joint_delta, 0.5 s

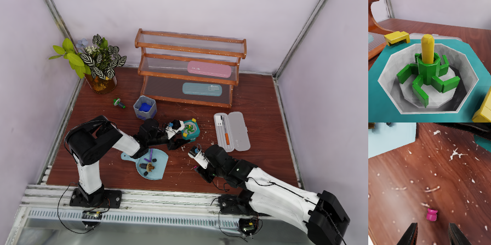R joints 53 50 21 -25 -3 -4, 142 -114 58, 33 48 -81, 83 -56 0, 34. L joints -41 109 35 57 28 9, 277 -48 78, 31 -91 -28, -95 -33 0, 58. Camera -135 -40 883, 51 0 -86, 4 -100 2

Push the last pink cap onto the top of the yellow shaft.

R565581450635586631501 L500500500500500500459
